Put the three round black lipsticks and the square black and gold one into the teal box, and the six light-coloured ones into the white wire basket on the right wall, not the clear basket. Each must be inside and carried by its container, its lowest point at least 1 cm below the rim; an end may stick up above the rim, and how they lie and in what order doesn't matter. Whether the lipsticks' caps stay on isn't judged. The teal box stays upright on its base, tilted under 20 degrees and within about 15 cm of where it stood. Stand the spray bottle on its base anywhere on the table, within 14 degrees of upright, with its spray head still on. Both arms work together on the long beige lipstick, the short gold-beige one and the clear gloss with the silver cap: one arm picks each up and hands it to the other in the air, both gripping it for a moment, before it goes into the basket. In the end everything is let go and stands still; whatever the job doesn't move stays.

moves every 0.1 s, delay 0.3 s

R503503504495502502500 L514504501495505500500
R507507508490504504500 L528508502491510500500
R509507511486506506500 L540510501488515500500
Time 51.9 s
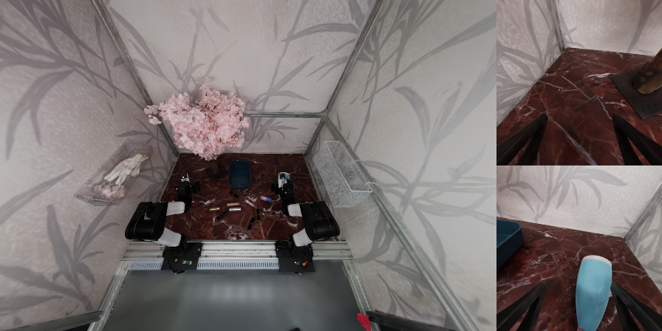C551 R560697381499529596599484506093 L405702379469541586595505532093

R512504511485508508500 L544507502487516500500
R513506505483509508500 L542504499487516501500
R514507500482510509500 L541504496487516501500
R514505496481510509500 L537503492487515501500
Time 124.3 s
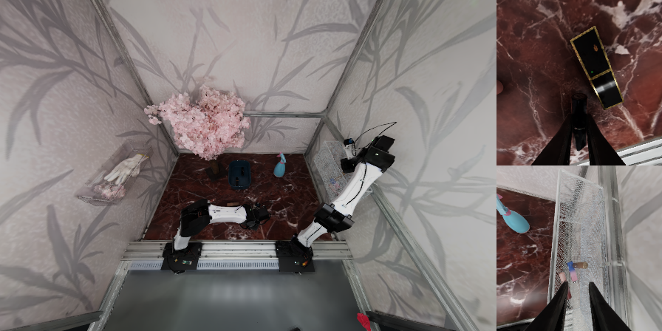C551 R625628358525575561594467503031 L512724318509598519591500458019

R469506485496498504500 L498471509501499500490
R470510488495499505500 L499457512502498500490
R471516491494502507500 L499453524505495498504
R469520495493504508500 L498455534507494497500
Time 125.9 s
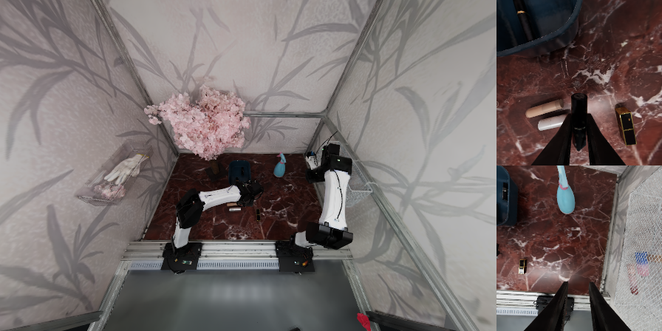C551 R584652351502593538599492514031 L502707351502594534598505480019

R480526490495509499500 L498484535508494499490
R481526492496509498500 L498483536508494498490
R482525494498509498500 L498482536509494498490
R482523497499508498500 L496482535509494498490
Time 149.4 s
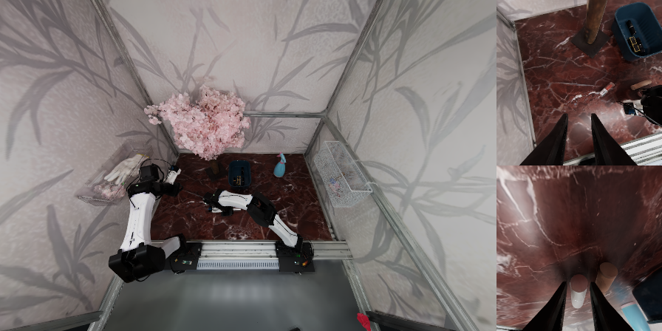C551 R480721338521596521490481598035 L411670350515582555597499475032

R500500500500499499479 L505508503499505501500
R500500500500499499479 L509515506498510502500
R500500500500499499489 L514523507497514502500
R501499501500500500494 L517528506496517502500
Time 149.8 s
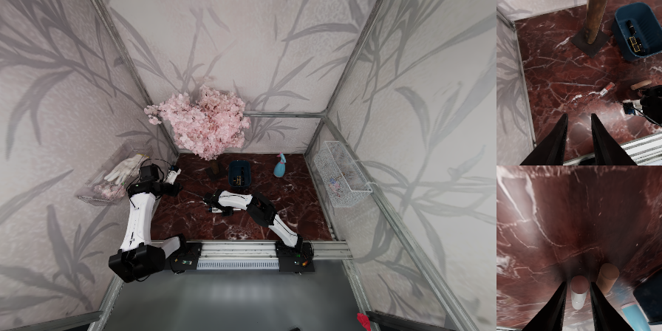C551 R480721338521596521490481598026 L411670350515582555597499475032

R501499501500500500494 L519531504496518502500
R501499500500500500494 L520530504496519502500
R502485502500500500504 L519527502497517502500
R504470504501501500500 L517525501497516502500
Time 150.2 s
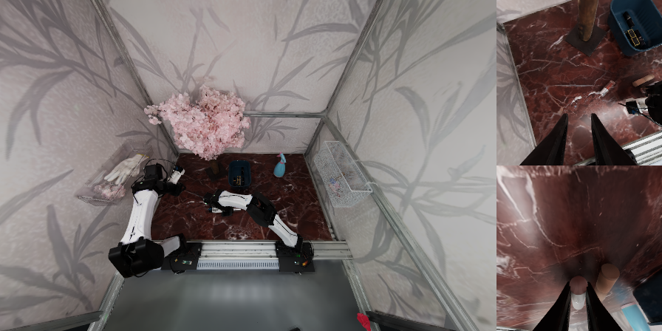C551 R480722338521596521490481598021 L414676353519585550593501464032

R505455506501502501500 L516523499498514501500
R504459506501502502500 L513518498498511500500
R512457510502504504500 L513518497498511500500
R520454514503505505500 L514519496497511500500
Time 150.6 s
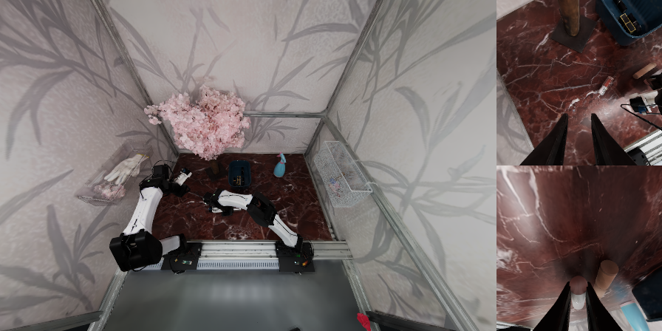C551 R480718338522595520490481598021 L418682355523586545587503451032

R523446518503507507500 L516522496497512500500
R519452515503505507500 L514520495496510500500
R521456514503506507500 L514520494497511500508
R523459513504506508500 L514520494497511500508
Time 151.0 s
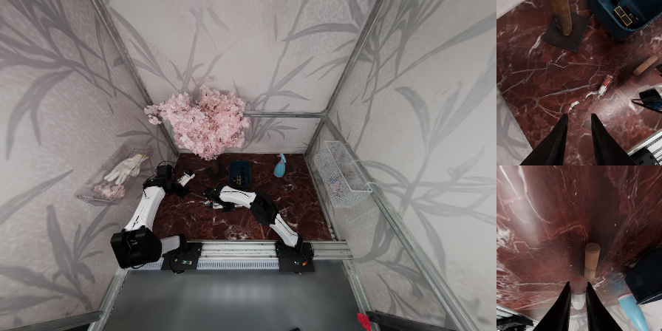C551 R484710342521596520495481598021 L420686355525587543583503444032

R528457515504507509500 L516523493496512500505
R523462511504506508500 L514519493496510499500
R523462512504507509500 L514520493496511499500
R525464510504507508500 L515521492497512499500
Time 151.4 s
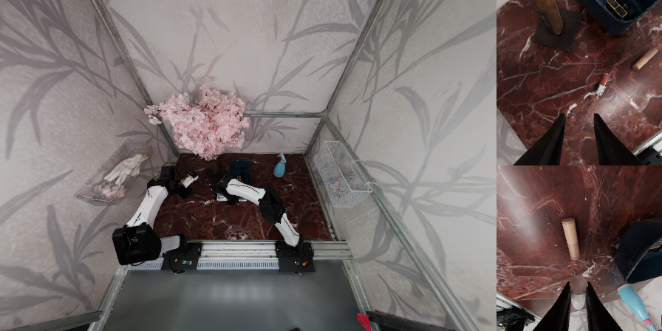C551 R491701347519596521502478598021 L423690355527588539578504437040

R531462511504507509500 L518524490496514499500
R524466508504506508500 L516521490496511499500
R526464508505506509500 L516521490496512499500
R527465506506507509500 L516522489496513500500
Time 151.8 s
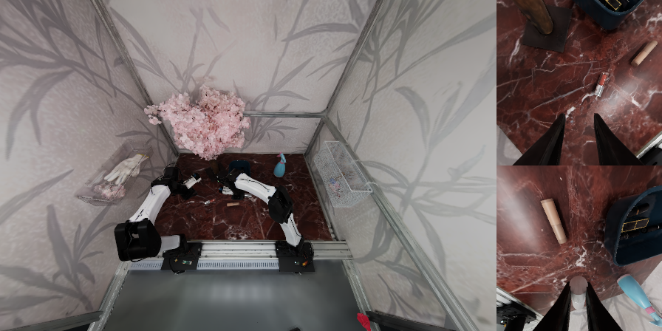C551 R499693352515596522511476596021 L425694355530589535572504430040

R529466505505507509500 L517525488496514500500
R532463507507508510500 L519527486495515499500
R534462507507508510500 L520528485495516499500
R528469503507506508500 L518524486496515499500
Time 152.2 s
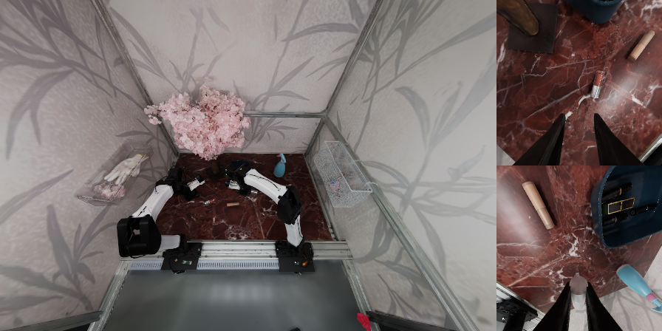C551 R508686355513596524520474594021 L429698354532590531564503423040

R528469501507507509500 L516521485496513499500
R531470499507507509500 L514519485497512499500
R524473499507506508500 L512516486496510499500
R527470500508507508500 L510514487496507498500
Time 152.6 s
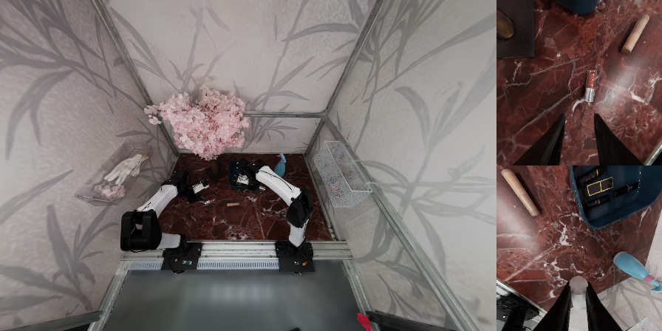C551 R519678358510596527529471591021 L433704353534591525554502416040

R529470498509507508500 L508510488496505498500
R524476497507506507500 L507508488496504498500
R529474495508507508500 L506508487496504498500
R530473494509507508500 L506508487496503498500
